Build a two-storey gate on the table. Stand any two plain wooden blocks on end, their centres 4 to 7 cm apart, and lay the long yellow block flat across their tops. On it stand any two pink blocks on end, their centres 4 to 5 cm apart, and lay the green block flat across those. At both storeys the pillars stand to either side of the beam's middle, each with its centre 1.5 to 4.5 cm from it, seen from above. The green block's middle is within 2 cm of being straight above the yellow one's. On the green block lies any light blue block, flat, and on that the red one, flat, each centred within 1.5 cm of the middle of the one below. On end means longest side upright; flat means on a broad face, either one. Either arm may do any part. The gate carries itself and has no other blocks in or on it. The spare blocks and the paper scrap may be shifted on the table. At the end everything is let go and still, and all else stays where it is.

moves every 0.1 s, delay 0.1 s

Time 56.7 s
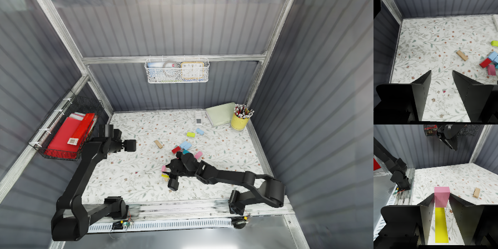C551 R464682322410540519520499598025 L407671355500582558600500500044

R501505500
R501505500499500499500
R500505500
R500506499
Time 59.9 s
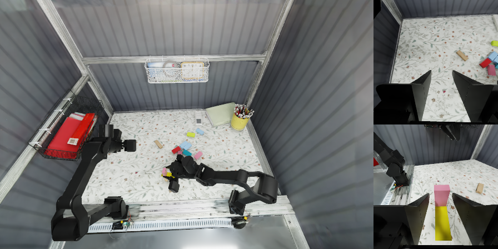C551 R465690322411541518520500598045 L407671355500582558600500500044

hold
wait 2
R509493498
R518487496500502500500
R516490497497503498500
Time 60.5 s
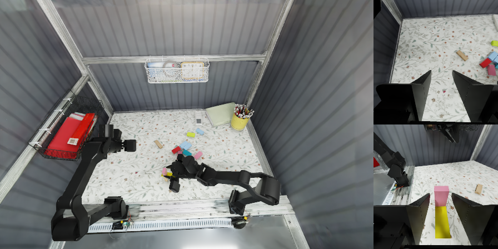C551 R468687321410540519520500598045 L407671355500582558600500500044

R510496499494503497500
R506498501492503497500
R505497501493503497500
R505498501494503497500
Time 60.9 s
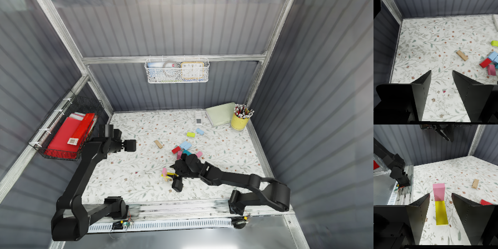C551 R471685321413546519525507597045 L407671355500582558600500500044

R504498501494503498500
R504498501494503498500
R504498502493503497500
R504498502493503497500
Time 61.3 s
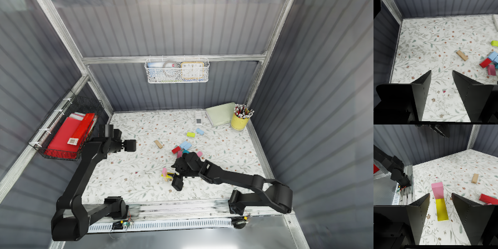C551 R473684322416551519530513595045 L407671355500582558600500500044

R504498502493504497500
R503499501496503498500
R505498502492505496500
R507497503486507494500
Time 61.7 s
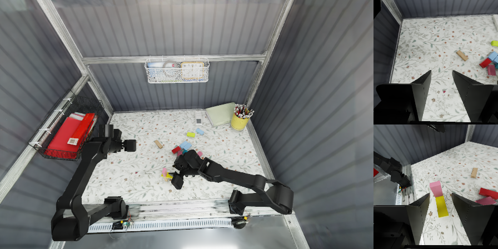C551 R474684322419555519534519592045 L407671355500582558600500500044

R505497503490505496500
R502499501497502499500
hold
hold
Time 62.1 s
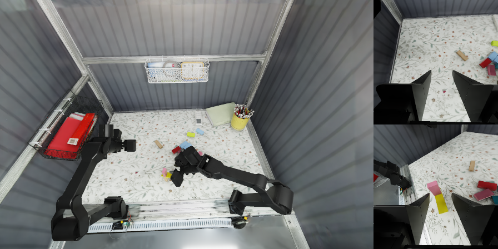C551 R476682323423561518541526587045 L407671355500582558600500500044

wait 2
R500501502498501499500
R503505510493506497500
R506510521486512494500
R511517531479519491500
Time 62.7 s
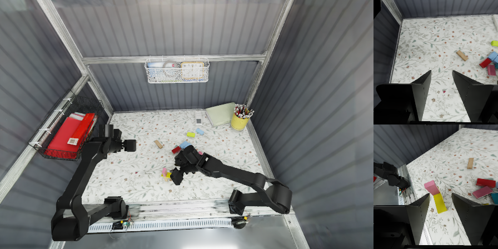C551 R476684326426564518547530583045 L407671355500582558600500500044

R516521537475525490500
R523525541470530489500
R529526543468535488500
R535527543466538487500
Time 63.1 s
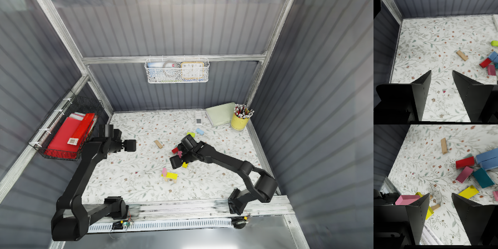C551 R485693343447584516581544538045 L407671355500582558600500500044

R540528539466540487500
R544526535467541488500
R544524529469540489500
R542521523471537490500
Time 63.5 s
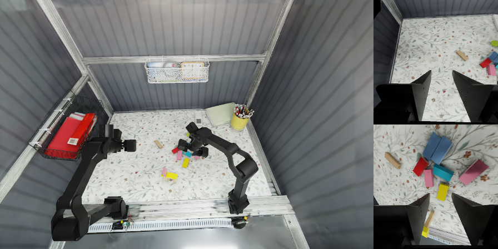C551 R499702356468595501592532477045 L407671355500582558600500500044

R539518517475533491500
R533513513480528492500
R525510508484521494500
R514505505491512497500
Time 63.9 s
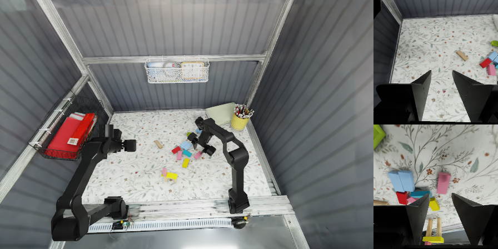C551 R515709364478596481572503431045 L407671355500582558600500500044

R505502502496505499500
hold
hold
hold
